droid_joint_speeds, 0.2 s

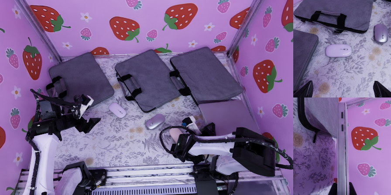R joints 67 82 32 -86 69 63, 180 -287 141, 74 -62 -26, 4 -34 94, 14. L joints 12 55 47 -50 40 46, 245 246 193, 52 -55 -65, -72 -70 1, 83. Camera -89 5 910, 49 -1 -87, -4 -100 -2

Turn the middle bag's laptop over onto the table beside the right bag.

[0.03, -0.04, -0.19, 0.59, 0.06, -0.06, 1.00, 0.00, 0.00, 0.00, 0.00, 0.00, 0.00, 0.10]
